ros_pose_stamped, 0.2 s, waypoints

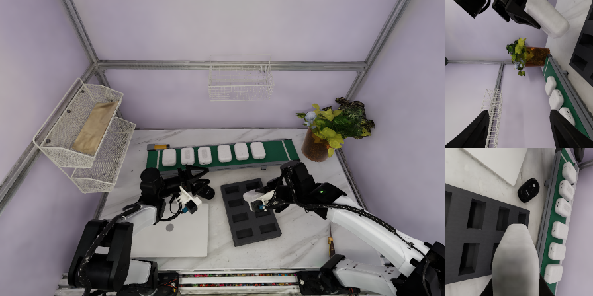R 248 -80 182, 37 58 -72, 73 30 61, 27. L 297 114 227, 30 -95 -1, -1 0 -100, 64. Camera -119 70 887, 64 -2 -77, -2 -100 1
right_pose: {position: {x: 0.2481, y: -0.0801, z: 0.1815}, orientation: {x: 0.463, y: 0.805, z: 0.371, w: 0.019}}
right_gripper: {position: 0.0272}
left_pose: {position: {x: 0.2966, y: 0.1142, z: 0.2267}, orientation: {x: -0.112, y: 0.701, z: -0.696, w: 0.105}}
left_gripper: {position: 0.0638}

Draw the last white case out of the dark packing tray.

right_pose: {position: {x: 0.2611, y: -0.0447, z: 0.2215}, orientation: {x: 0.340, y: 0.778, z: 0.523, w: 0.076}}
right_gripper: {position: 0.0119}
left_pose: {position: {x: 0.2960, y: 0.1064, z: 0.2268}, orientation: {x: -0.113, y: 0.701, z: -0.696, w: 0.106}}
left_gripper: {position: 0.0604}
